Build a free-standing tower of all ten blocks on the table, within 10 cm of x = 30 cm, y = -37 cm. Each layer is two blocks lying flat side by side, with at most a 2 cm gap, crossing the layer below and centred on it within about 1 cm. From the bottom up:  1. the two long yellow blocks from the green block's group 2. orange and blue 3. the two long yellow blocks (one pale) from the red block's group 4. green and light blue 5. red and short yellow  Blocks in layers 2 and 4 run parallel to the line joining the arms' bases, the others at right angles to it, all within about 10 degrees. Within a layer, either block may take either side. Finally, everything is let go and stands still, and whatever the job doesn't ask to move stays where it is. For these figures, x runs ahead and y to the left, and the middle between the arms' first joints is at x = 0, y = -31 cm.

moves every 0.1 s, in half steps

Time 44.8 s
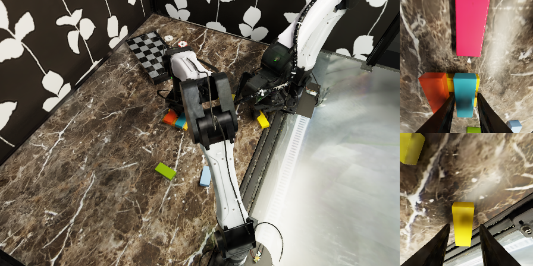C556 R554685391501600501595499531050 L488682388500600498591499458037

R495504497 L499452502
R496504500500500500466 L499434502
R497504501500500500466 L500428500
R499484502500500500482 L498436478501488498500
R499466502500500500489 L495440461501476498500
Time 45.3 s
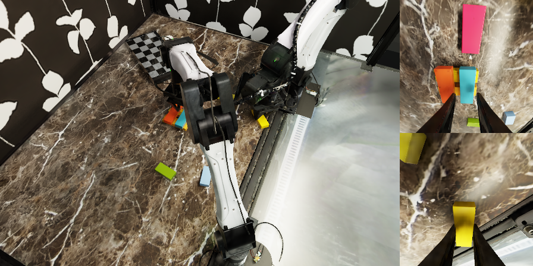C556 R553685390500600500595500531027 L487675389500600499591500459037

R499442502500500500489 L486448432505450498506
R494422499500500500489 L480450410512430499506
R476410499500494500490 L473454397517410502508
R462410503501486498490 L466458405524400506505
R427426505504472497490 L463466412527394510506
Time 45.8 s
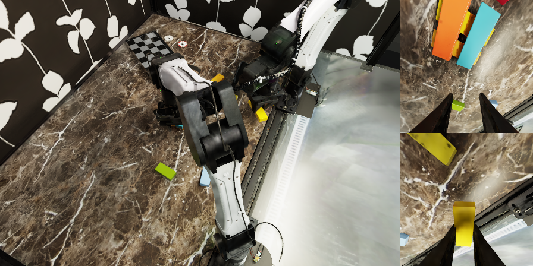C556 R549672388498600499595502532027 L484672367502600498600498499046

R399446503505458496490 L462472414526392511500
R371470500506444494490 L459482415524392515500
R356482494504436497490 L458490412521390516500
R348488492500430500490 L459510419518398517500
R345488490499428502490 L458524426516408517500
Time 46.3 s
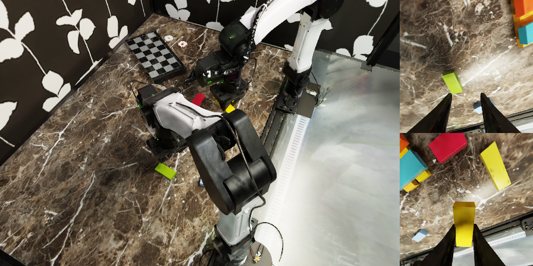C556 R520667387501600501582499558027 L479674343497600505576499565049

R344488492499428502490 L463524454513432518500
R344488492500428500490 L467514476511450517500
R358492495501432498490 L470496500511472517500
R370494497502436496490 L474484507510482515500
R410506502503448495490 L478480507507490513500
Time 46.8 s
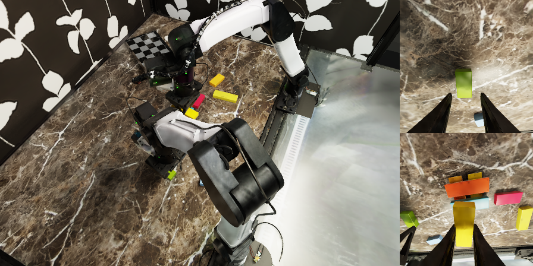C556 R486668383498600500555501583027 L477679338492599507558499581049

R440516507501458494490 L482480504505492512500
R478520511502472492490 L486480501503496511500
R491518509501482494490 L486480501503496511500
R496506507499490497490 L488484501503498511500
R495500504498494499490 L491490500501498507500
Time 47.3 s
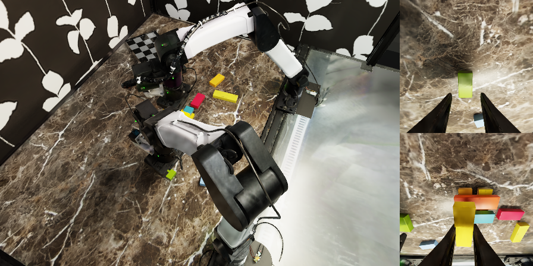C556 R482672383501600501543498590027 L475677338488599509556500583049

R495498504 L496496500
R495498504
R495500504
R495498504
R495500504
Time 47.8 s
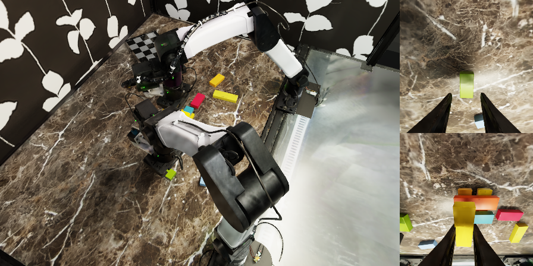C556 R482671384501600501542498591027 L475676338486599508556501583049

R496498503
hold
R499498497
R500500496
hold
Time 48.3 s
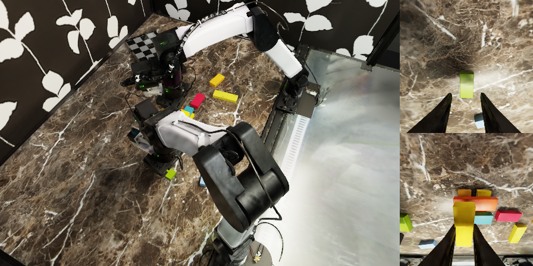C556 R481671384501600501542499591027 L475676338486599508556501583049

hold
R499508497
R499514497
R499528497
R500540496
R504544497
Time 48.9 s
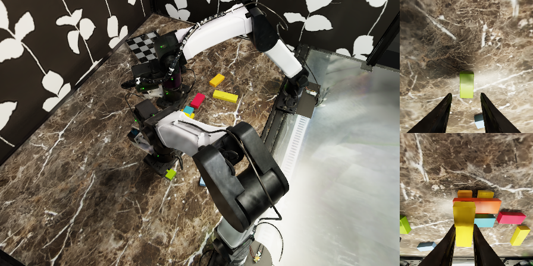C556 R482674384502600501542499591027 L475676338486599508556501583050

R501538498
R497526496
R497516496
R499512497
R504512497
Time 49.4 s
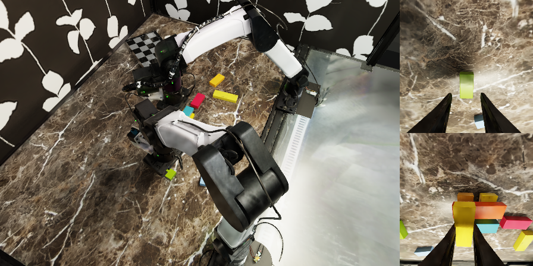C556 R481677384501600500542499591027 L474676338486599508556501583050

R505512498
R505512498
R503508499500500500515
R502504501500500500515
R502482501500500500511
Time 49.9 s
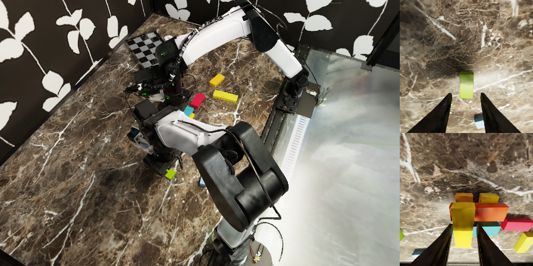C556 R482679384502600501542499591040 L474676338486599508556501583050

R498452499
R498436499
R498426499
R520436513
R541442526501498498500
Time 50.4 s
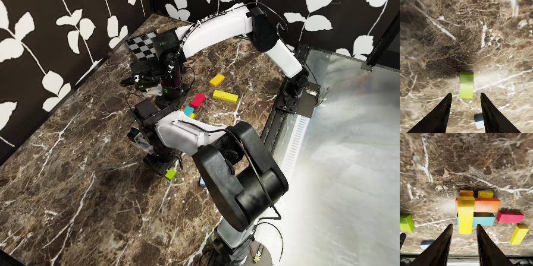C556 R481672384501600500542499591041 L474676338486599508556501583050

R574452548501496498500
R596448567501492503500
R604448582497492510507
R598454584496490516507
R597480583496488516506
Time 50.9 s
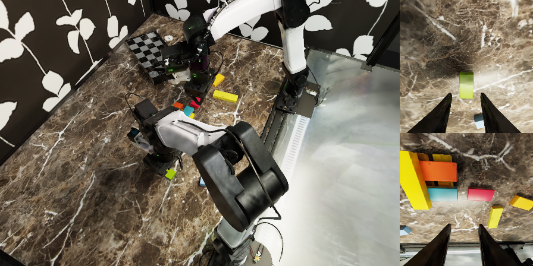C556 R505668399507600501539496592047 L474676338486599508556501583050

R595502582497486514500
R583528573497486514500
R571542567497486514500
R540534544499486515500
R513520527499488515500
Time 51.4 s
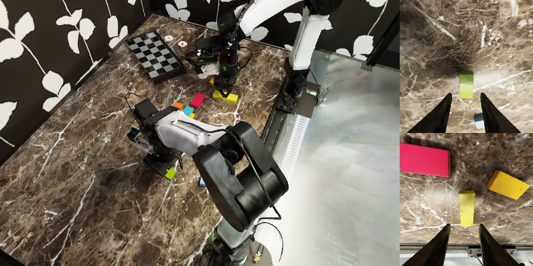C556 R526677413507600501535497593049 L474676338486599508556501583050

R487502511498490517500
R484492505499494515500
R485486503501496512500
R488482501500496509500
R492482503500498509500
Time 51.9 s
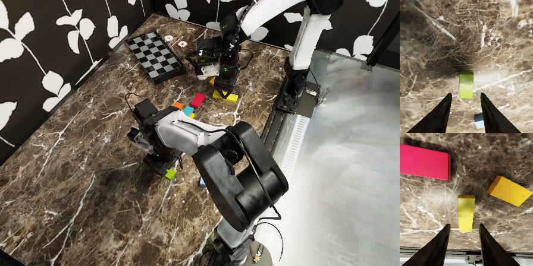C556 R525679414504600500532499595049 L474676338486599508556501583050

R492482503501498507500
R493484501501498507500
R495490502
R496494503
R497496501
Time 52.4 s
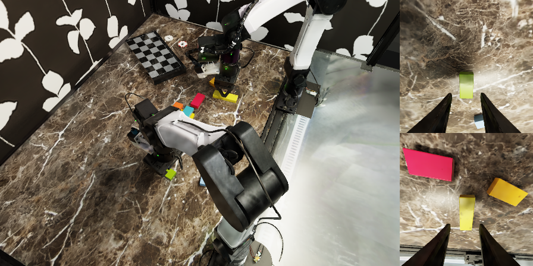C556 R524677414501600500531500595049 L474676338486599508556501583050

R496496503
R496496503
R497496501
R497496501
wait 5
R503510499
R504520500
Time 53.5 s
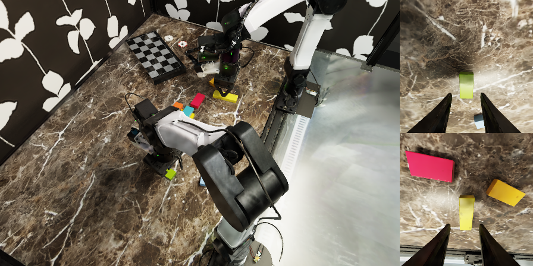C556 R524677414500600500531500595049 L474676338486599508556501583050

R506538501
R508556502
R508558502
R504554502
R502542501
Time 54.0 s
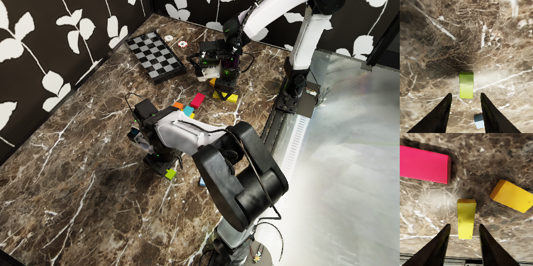C556 R524682414499600500531500595049 L474676338486599508556501583050

R504532502
R506524501
R509522500
R511522501499502493500
R512522502499502493500
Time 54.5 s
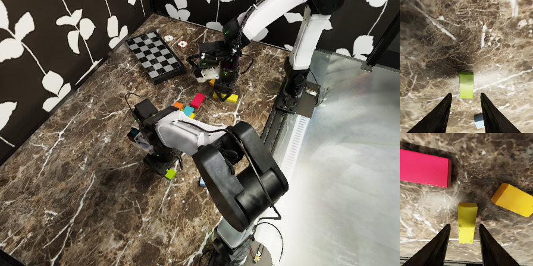C556 R524684414498600500532500595049 L474676338486599508556501583050

R511520501499502493467
R509512500499500497467
R503486499500500500482
R501466498500500500489
R501444498500500500489
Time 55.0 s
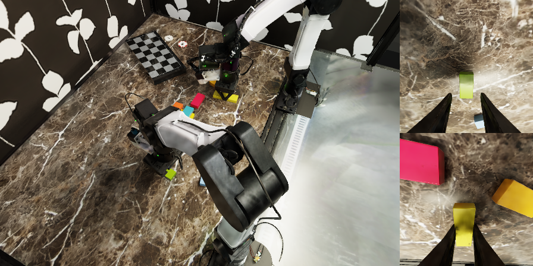C556 R525685414502600501532499595028 L474676338486599508556501583050

R499424497499500502489
R477412488498502504490
R463412480
R427434462500506500490
R406458446500510496490
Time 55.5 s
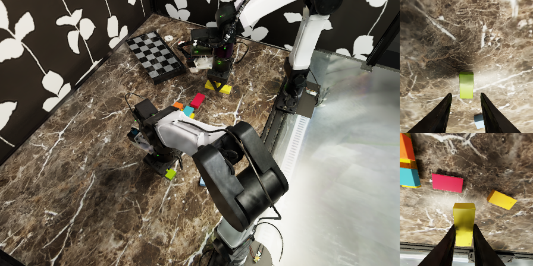C556 R515671411497600500533501594028 L474676338486599508556501583050

R387486431499512493490
R375494429501516494490
R382498433500516496490
R394500439499516497490
R437502457500514496490
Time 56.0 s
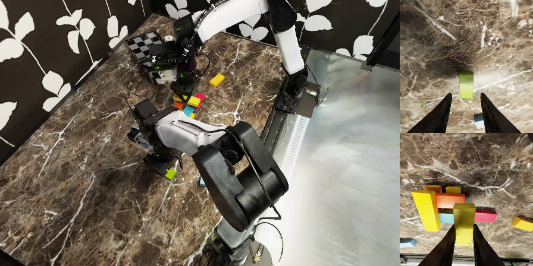C556 R488672399498600500539500592028 L474676338486599508556501583050

R466500471500510496490
R493496483501506494490
R500492487
R503492490
R503494490
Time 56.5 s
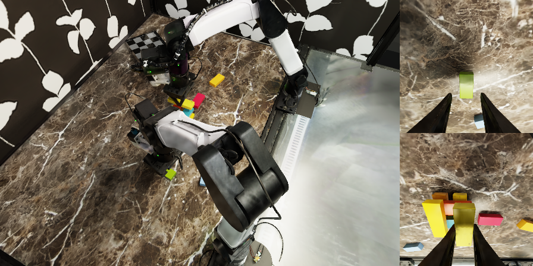C556 R485673397500600501541499591028 L474676338486599508556501583050

R503494490
R501494489
R500496491
R500498496
hold
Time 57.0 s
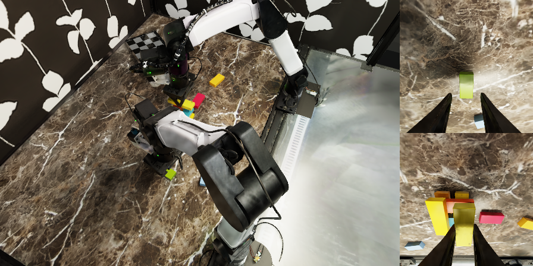C556 R485672396501600501542499591028 L474676338486599508556501583050

hold
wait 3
R498506495 L500498500
R500510491 L500494500
R498522490 L500486500
R499532488 L499476502
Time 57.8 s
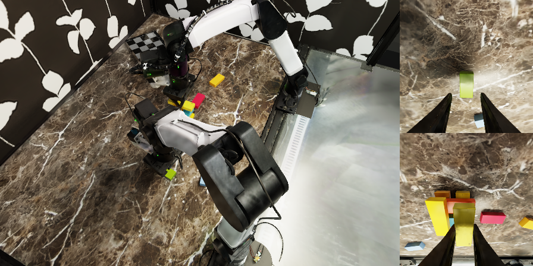C556 R485673395501600501542499591028 L474676338487599508556501583050

R499536493 L499472502
R502536496 L500474500
R501526498 L502492496
R501518498 L502510496
R503512499 L501516498
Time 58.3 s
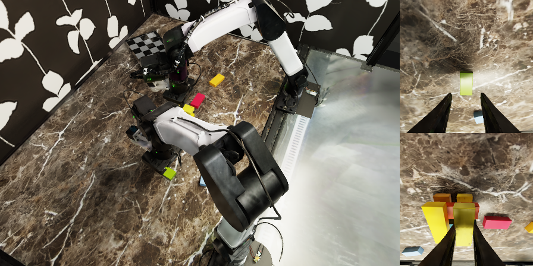C556 R485676394500600501542499591028 L474674338487599508556501583050

R504512500 L505522496
R506512501 L504520497
R504508500 L504516497
R503504499500500500514 L504512497
R499500497499500502510 L505512496
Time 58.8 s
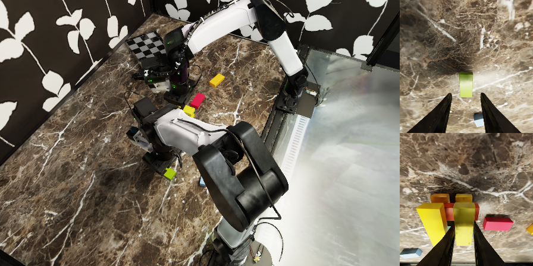C556 R485678394501600501542499591034 L474675338486599508556501583050

R501478498500500500506 L505512496
R500456500 L505512496
R500438500 L503508495
R499430502 L502506496
R517434520500490500500
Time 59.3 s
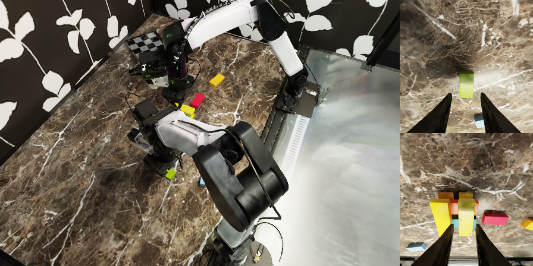C556 R484672394500600501542499591037 L475676338487599508556501583050

R531440536498478499500
R554448574500456500506
R572450604499436502506
R581458629497418505508
R576464635495404509505
